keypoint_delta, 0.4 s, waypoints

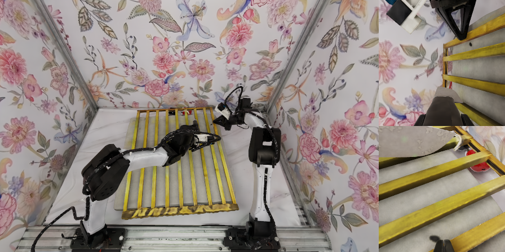R 159 744 683, -81 49 31, 36 0 93, 0. L 41 663 560, 40 30 87, 7 93 -35, 33. Camera 842, 1 75 66, 100 -1 0

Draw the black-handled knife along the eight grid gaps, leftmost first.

R498512498507511500508511500 L494536467480498505487561485
